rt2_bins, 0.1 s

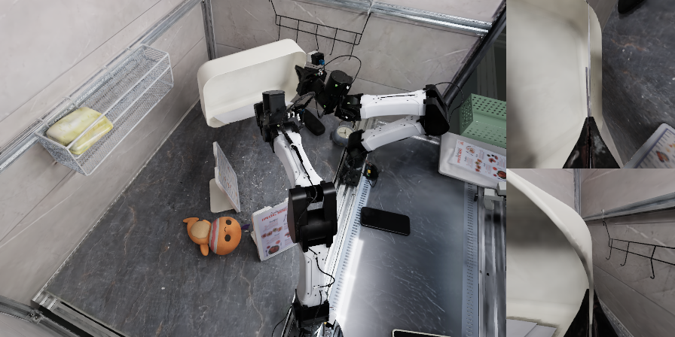R 293 -386 322, 81 -57 13, -58 -81 3, 2. L 343 -182 272, 51 -71 -49, -36 34 -87, 2. Camera 75 510 955, 24 -55 -80, -92 -40 0

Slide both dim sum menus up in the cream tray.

0 128 128 128 128 128 128 255 122 135 132 128 128 128 255
